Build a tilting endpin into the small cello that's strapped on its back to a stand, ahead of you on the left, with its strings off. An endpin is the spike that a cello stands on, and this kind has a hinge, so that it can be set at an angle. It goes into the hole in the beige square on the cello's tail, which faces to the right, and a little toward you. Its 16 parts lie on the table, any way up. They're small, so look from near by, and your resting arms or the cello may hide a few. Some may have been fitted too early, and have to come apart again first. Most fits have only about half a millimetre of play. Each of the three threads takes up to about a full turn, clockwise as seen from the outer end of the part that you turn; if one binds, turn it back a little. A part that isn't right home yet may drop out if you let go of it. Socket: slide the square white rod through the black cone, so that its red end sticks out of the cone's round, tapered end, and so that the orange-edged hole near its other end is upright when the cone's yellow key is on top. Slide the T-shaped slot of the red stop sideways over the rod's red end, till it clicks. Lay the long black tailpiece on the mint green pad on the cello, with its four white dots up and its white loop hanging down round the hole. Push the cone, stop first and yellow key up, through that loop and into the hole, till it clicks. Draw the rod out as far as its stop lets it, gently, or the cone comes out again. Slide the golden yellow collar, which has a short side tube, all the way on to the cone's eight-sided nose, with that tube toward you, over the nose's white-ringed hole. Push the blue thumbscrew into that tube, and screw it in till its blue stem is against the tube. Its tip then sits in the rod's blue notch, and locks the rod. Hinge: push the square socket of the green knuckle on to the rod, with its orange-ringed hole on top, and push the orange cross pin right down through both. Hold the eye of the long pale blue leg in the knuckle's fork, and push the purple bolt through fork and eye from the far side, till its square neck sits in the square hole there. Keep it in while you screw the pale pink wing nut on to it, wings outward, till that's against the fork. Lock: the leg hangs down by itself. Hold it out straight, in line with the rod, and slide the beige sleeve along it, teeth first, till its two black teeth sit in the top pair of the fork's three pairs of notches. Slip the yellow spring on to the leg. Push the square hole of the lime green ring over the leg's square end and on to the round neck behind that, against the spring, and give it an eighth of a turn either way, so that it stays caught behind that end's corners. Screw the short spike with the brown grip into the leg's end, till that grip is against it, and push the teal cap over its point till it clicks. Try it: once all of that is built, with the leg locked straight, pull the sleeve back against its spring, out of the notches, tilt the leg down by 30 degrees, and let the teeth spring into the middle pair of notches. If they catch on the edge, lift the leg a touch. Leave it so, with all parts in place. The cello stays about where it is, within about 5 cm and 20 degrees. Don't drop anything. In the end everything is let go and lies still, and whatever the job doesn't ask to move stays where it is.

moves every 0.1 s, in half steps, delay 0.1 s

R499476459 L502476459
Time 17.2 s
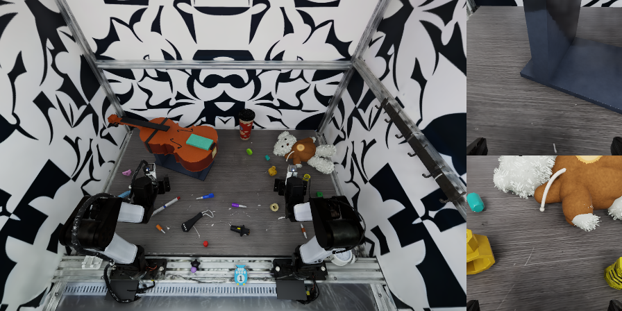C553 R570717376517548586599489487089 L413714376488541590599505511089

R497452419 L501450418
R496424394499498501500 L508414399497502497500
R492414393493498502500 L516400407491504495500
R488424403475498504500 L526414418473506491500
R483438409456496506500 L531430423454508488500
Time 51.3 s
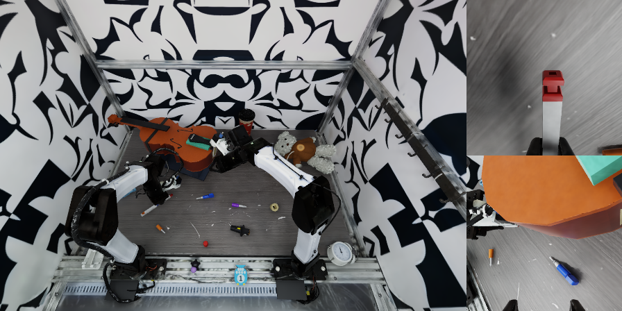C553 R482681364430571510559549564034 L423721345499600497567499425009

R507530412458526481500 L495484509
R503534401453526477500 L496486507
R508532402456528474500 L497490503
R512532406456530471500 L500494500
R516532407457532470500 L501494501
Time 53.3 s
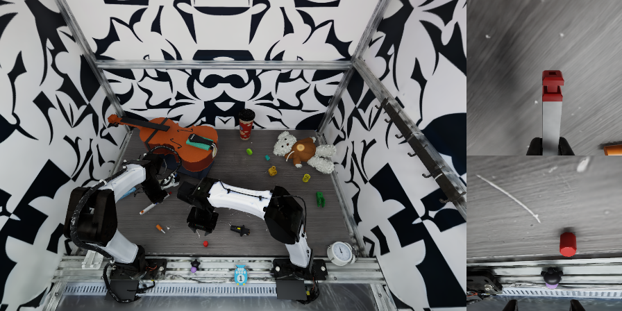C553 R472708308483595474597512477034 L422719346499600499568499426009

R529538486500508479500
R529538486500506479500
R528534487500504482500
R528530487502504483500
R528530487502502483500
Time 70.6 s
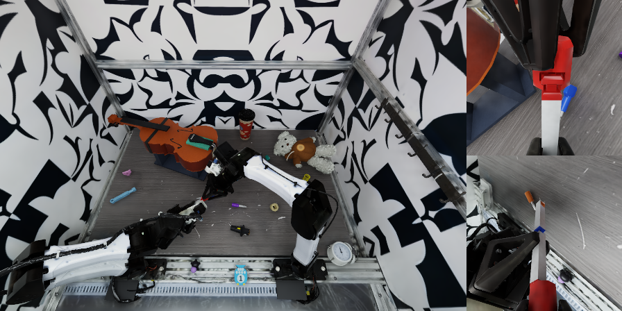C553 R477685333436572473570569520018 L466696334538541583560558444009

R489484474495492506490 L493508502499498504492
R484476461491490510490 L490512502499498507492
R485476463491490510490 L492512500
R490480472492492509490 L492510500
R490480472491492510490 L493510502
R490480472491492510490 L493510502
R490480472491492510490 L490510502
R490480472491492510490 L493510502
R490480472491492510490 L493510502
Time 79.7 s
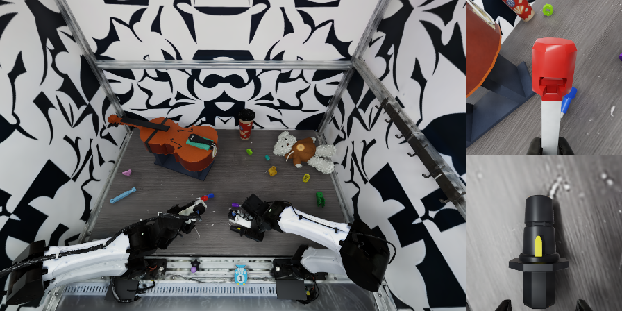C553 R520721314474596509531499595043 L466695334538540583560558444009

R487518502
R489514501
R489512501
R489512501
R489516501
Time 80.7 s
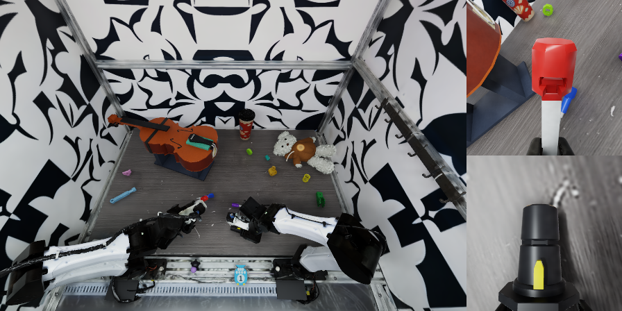C553 R518727315472596510530499595043 L466695334538540583560558444009

R497498497
hold
R499500499497502500460
R499500499497502500460
R500500500499500499478
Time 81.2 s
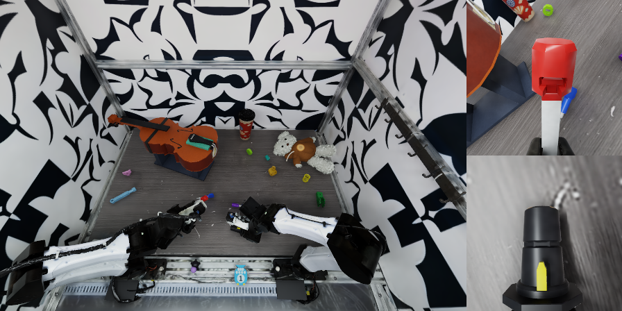C553 R517727315472596509531500595023 L466695334538540583560558444009

R500500500499500499478
R500500500499500499478
hold
hold
hold
hold
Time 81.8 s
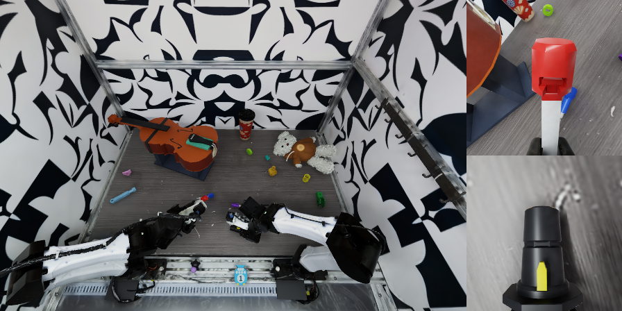C553 R517727315472596508532501595024 L466695334538540583560558444009

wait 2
L503476506496494486492
L506452508494488471492
L508432510491486459492
L506426508488484454492
R501472501501500501490 L500434506486482453492
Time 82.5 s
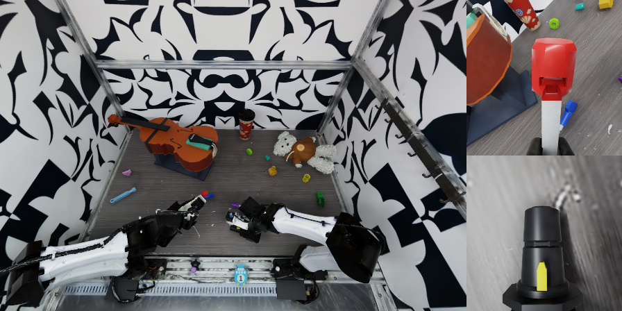C553 R517727315472596508532501595024 L468688335540536584569548446009

R500444506 L497440506485482454492
R485428514509506517490 L496448507482482454492
R470422521516510533490 L495450506482482454492
R464440522519514541490 L495452509483482453492
R461456522518516546490 L495458509483484453492
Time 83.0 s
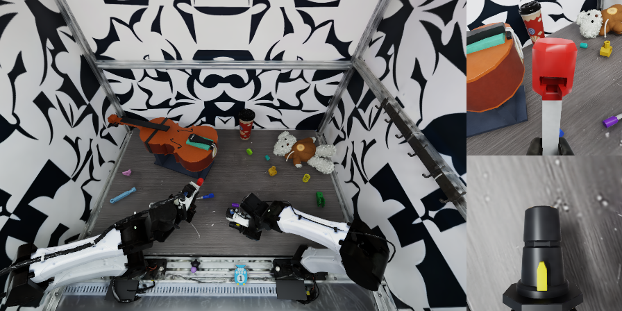C553 R516718315466593512533500594024 L470674336543529586585520451009

R459470522517516550490 L495460509483484453492
R453468525518514554490 L498458509485484451492
R449458530521514560490 L500456508485486451492
R446446533524514562490 L501458511485486448492
R448440531525512565490 L501460511485486448492
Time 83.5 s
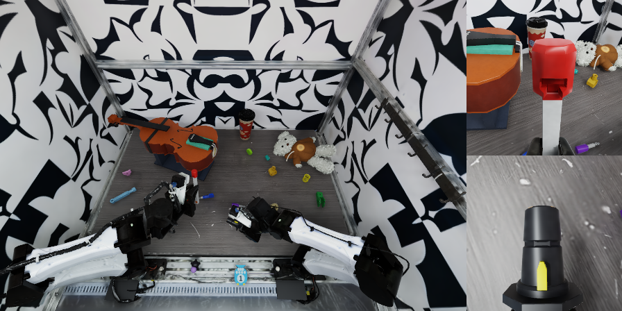C553 R512716316447582522541502591024 L471666337543524587590489458009

R449434530525510565490 L502462513486486447492
R452426527526508567490 L503464511486488447492
R456418525526508567490 L504464514487488445492
R459408522526506569490 L502466513487488445492
R461400519526506569490 L502468513486488444492
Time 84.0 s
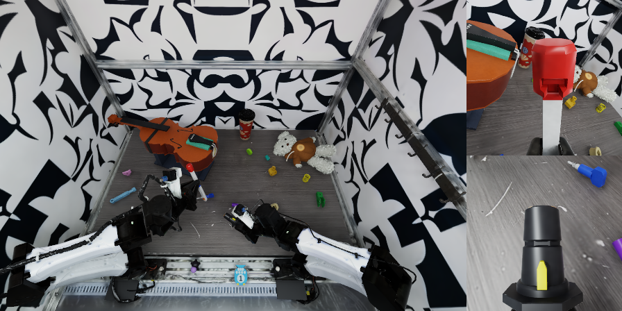C553 R507712318428562532546507589024 L472660339544518588585458467009

R461392516526504567490 L503470511487490448492
R461388516526502561490 L501474511491490454492
R464390516524500554490 L499478510492492461492
R472404510521498546490 L496482510494492471492
R474422508516498533490 L496490507495494482492
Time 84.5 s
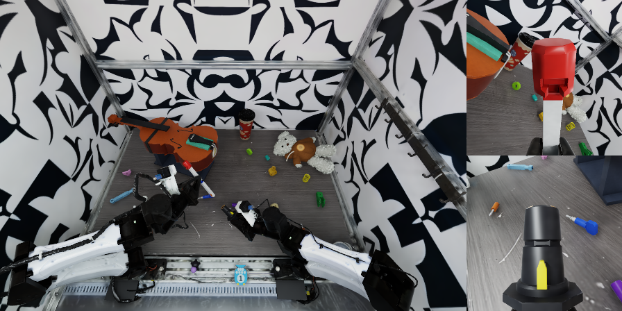C553 R502701321416538539546513588024 L474656340544512589571434474009

R476436508513498525490 L495496506498496490492
R478442510512498519490 L495498506
R477434511514500521490 L495498506
R475426513515500522490 L496500504
R475424515517500520490 L497502503
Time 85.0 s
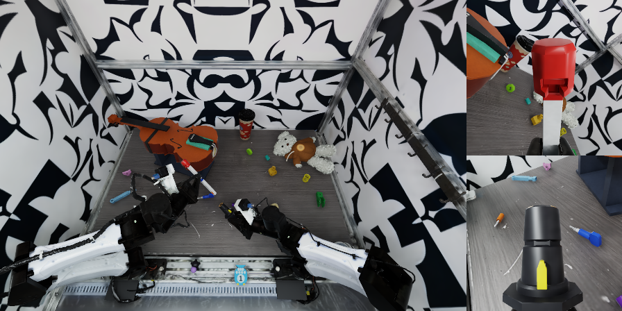C553 R500699321414534538545515588024 L473655341543510590567429476009

R478428518515502519490
R482434516515502519490
R486442512514502518490
R489448509512502516490
R489448509512502516490
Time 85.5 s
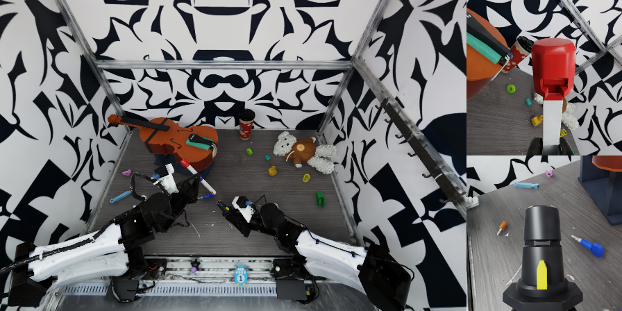C553 R498696322413533538544515589024 L473655341543510590567429476009

R491448510512502516490
R491448510512502516490
R492452509514502515490
R493460507512502514490
R496470504509502511490
R499480504506502505490
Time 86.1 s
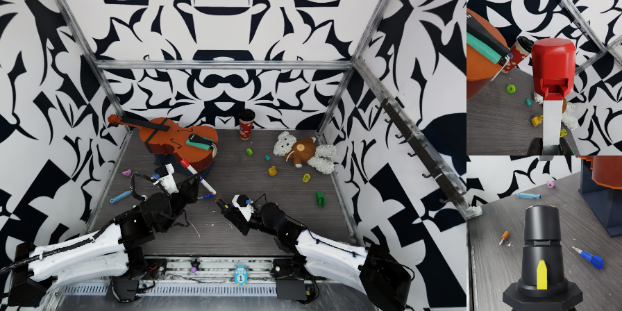C553 R496691323412527539543514589024 L473655341543510590567429476009

R500492503
hold
R500504500
R501506499
R501506499
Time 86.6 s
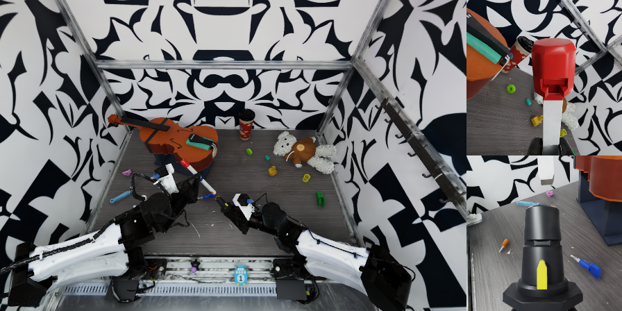C553 R496689323411524540544513589024 L473655341543510590567429476009

R501506499
R501506499
R500506500
R500506500
R501504499
R501504499
R500504500
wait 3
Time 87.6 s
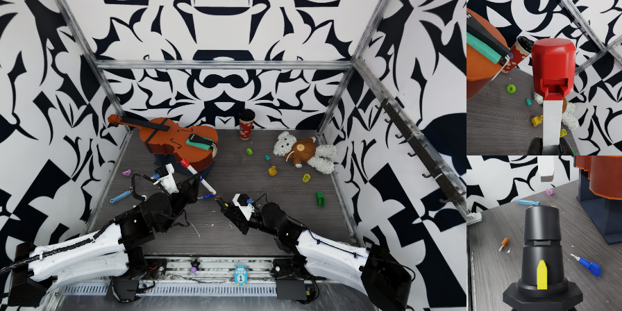C553 R496689323412524540544513589024 L473655341543510590567429476009

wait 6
R500518492490504491490
R499536483481510480490
R504548474474518469490 L507512495483502504492
R516556477473524462490 L514524494468502506492
R534558480475530456490 L517528493455500505492
R550560483479534452490 L517526491449498503492
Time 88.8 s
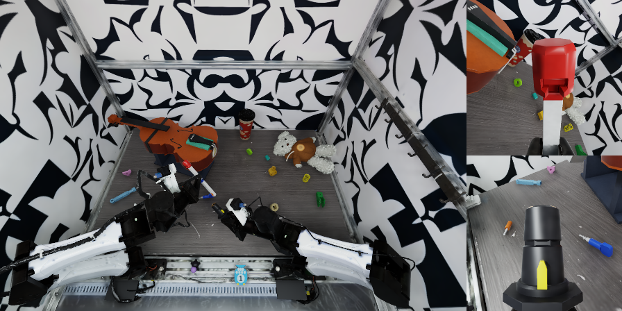C553 R494693317417540539548515587024 L474658342542519589570430482009

R566556481489536447490 L512532489446496503492
R577548483496536445490 L509538487442492504492
R589534488504536445490 L505540488444488506492
R598522496514536445490 L504540490442484507492
R602504506523532448490 L500540492445480507492
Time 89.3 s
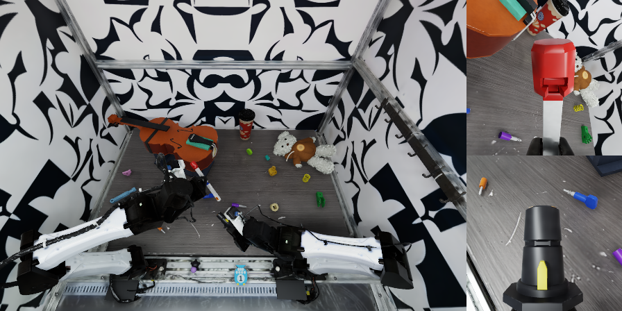C553 R501699310438563546561503579024 L478662341538546580573431505009

R605492512530530449490 L498538493445478507492
R602472524537526453490 L498538496447476508492
R592462529542522457490 L498534496449474508492
R574470532534518466490 L495526493462478506492
R546480539526516475490 L492526490466480505492
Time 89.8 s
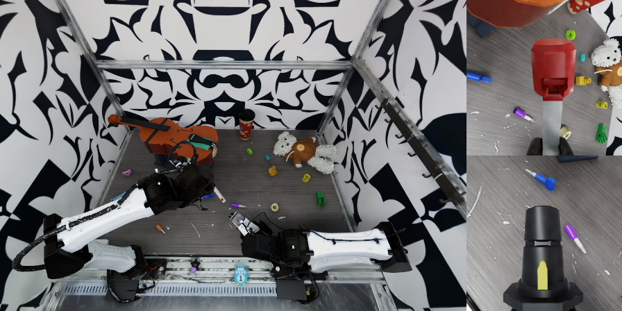C553 R513693310458566562566474571024 L482668343526571566574442533009

R523488543516514482490 L490522493471480506492
R506488541512510487490 L494516500472480504492
R499488537512506489490 L497514500476482505492
R497492524510502492490 L496516499479482505492
R499496516507502495490 L494514497480484504492
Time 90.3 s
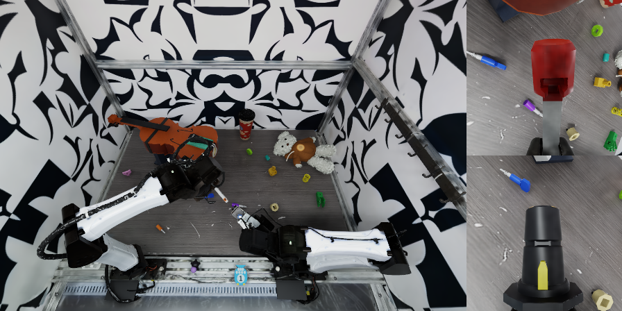C553 R515691315467565569567464565024 L483672343518581555572451549009

R503494511507502498490 L496514499482484505492
R505496510504502498490 L496512502482484505492
R505496510504504498490 L497512500482484505492
R506498508504504498490 L496510499485484505492
R505498507 L493506496488488505492
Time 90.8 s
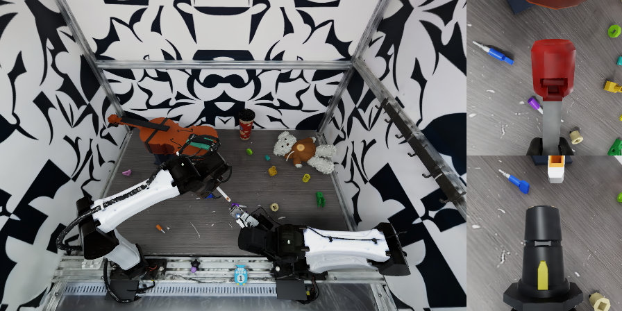C553 R515690316467564569566463565024 L484675345512587548569458558009

R505498507 L490502493492490503492
R503498506 L488500495494492503492
R503500503 L488498495496494502492
L490498496497494503492
L490496496497494503492
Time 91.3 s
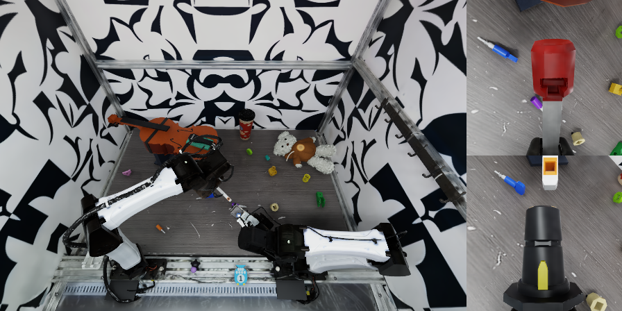C553 R515690317468563571567462564024 L484676345511588545568460561009

L493496496497494503492
L494498497
L496502499
L497504500
hold
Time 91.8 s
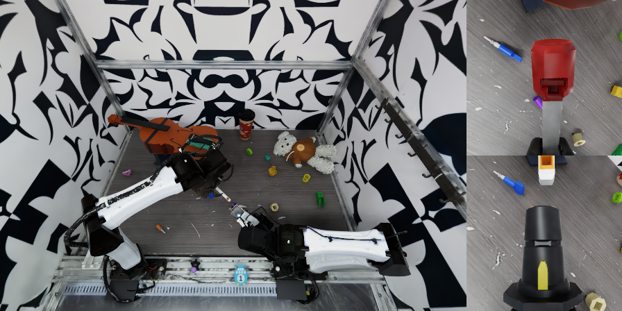C553 R516690317469563571567462564024 L483676344509589544567462564009

hold
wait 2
R497490503497502494490
R492480506494502492490
R493480505494502492490
R497490500494500495490
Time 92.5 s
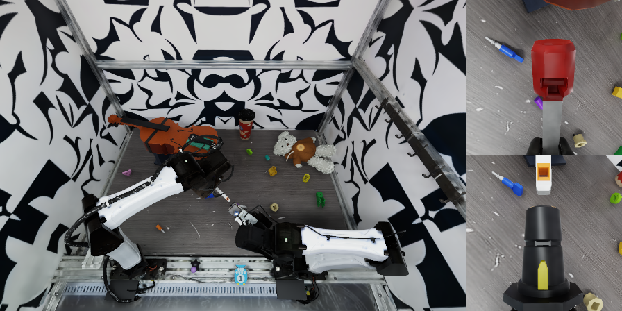C553 R514688318471564571567461563024 L483676344508589544567462564009

R505504494494498495490
R507508493494498495490
R505508494496498496490
R503506494494498497490
R500504494
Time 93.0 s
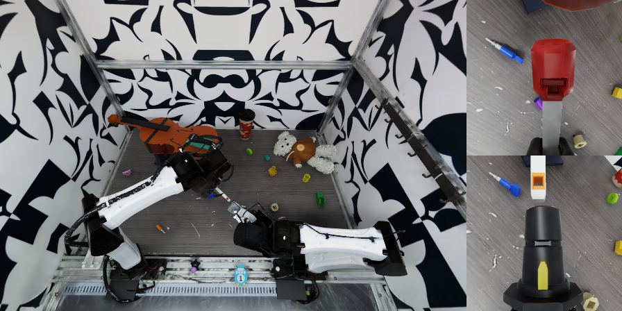C553 R514687318472565571567460563024 L483676344508589544567462564009

R501502496
R500502497
hold
hold
hold
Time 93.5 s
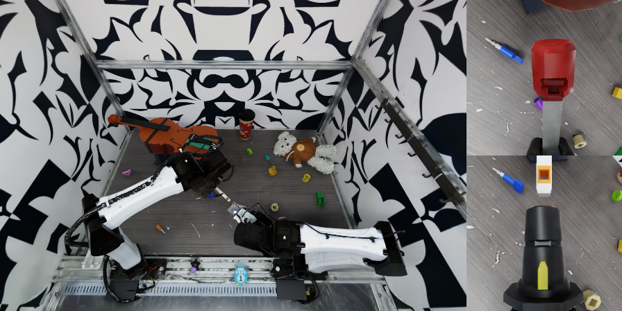C553 R514687318472566569566460564024 L483676344508589544567462564009

hold
R499500501
R499500504
R496500504
R495498506
R490498505
R489498503
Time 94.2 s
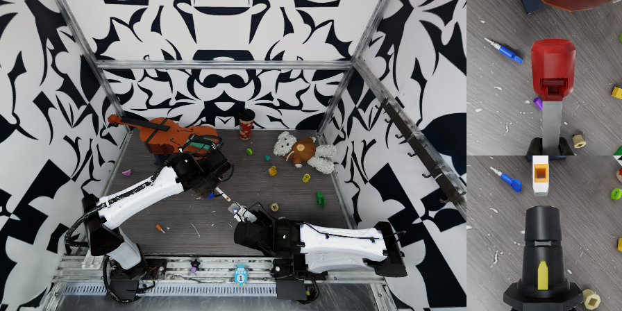C553 R515688318473567569566461564024 L483676344508589545567462564009

R487496502
R487494502
R489494503
R489494503
R489494503
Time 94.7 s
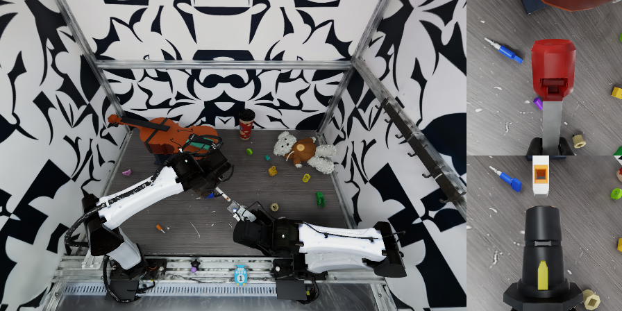C553 R515688319473567569566460564024 L483676344508589545567462564009

R490496502
R493496502
R496498502
hold
R499500501
